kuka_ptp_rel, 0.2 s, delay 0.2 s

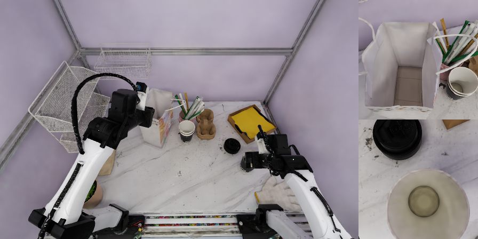R joints -1 53 47 -53 -1 -1, 234 -296 155, 50 2 -86, 2 -100 -1, 92. L joints -24 73 92 -52 -5 -3, 335 175 373, 80 -25 -55, -30 -95 0, 41. Camera -119 58 876, 63 -1 -78, -1 -100 0

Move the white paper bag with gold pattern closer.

R: PTP_REL {A1 -0.30, A2 0.01, A3 0.21, A4 -0.17, A5 -0.15, A6 -0.25}
R: GRIP(92.6)
L: GRIP(39.6)
